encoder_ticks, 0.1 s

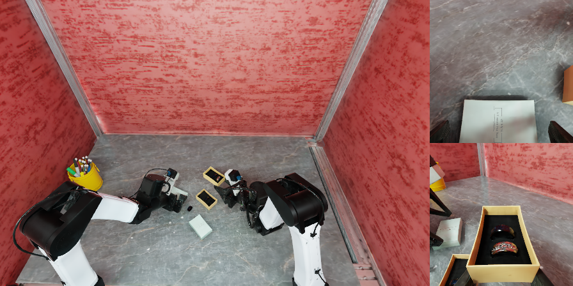R joints 22 121 34 78 -27 -2, 387 -65 81, 64 75 -14, 76 -65 0, 45. L joints -25 101 37 23 1 -1, 371 123 33, 67 -33 -66, -44 -90 0, 93. Camera -117 -52 815, 71 1 -71, 2 -100 0
2300,3420,2436,2938,1742,2021,45,1761,3195,2472,2305,2058,2041,93

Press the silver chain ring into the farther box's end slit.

2300,3420,2436,2938,1742,2021,42,1760,3056,2535,2149,2057,2042,89
